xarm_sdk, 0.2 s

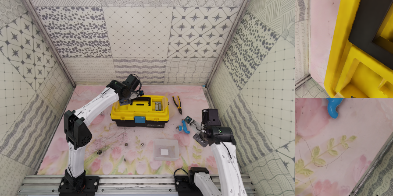R 186 -344 196, 42 -20 -89, 60 -68 44, 54. L 433 93 209, 58 21 -79, -77 -19 -61, 17. Camera -140 -52 873, 65 -1 -76, 0 -100 0
right.set_servo_cartesian([186.3, -344.2, 195.9, 153.9, -9.2, 45.9])
right.set_gripper_position(500)
left.set_servo_cartesian([432.7, 93.5, 209.1, -142.2, 3.2, -73.9])
left.set_gripper_position(153)

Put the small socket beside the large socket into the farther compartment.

right.set_servo_cartesian([186.5, -344.2, 196.0, 153.8, -9.2, 45.9])
right.set_gripper_position(493)
left.set_servo_cartesian([434.5, 95.8, 197.6, -143.3, 3.4, -74.0])
left.set_gripper_position(0)
